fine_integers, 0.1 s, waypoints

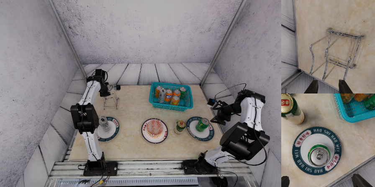R 257 -410 219, 28 33 -90, 86 -50 9, 88. L 489 311 186, 42 -5 -90, -90 -13 -42, 29. Camera -139 55 875, 67 0 -75, -1 -100 -1
25706,-40962,21882,-25210,-14956,-6362,8771,48946,31055,18600,-21233,18911,-5264,2850

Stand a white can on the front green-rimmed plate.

25673,-40911,21966,-25200,-14912,-6359,8790,50217,31678,18443,-20722,18490,-4522,2759
